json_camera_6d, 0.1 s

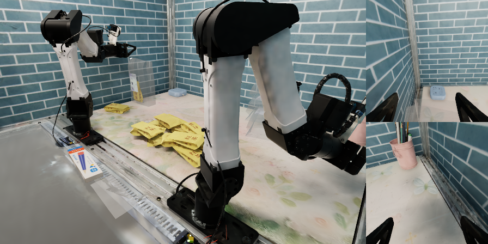R 411 71 560, 80 16 58, 48 42 -77, 92. L -277 -383 1114, 68 -36 64, 73 29 -61, 81. Camera 377, 0 -92 -39
{"right": {"position": [0.411, 0.071, 0.560], "rotation": [0.371, -0.891, -0.262, 0.478, 0.425, -0.769], "gripper": 0.092}, "left": {"position": [-0.277, -0.383, 1.114], "rotation": [-0.028, -0.887, -0.461, 0.734, 0.295, -0.611], "gripper": 0.081}}

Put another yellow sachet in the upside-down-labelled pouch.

{"right": {"position": [0.411, 0.071, 0.560], "rotation": [0.371, -0.891, -0.261, 0.478, 0.424, -0.769], "gripper": 0.092}, "left": {"position": [-0.284, -0.359, 1.102], "rotation": [0.173, -0.894, -0.412, 0.684, 0.410, -0.603], "gripper": 0.081}}
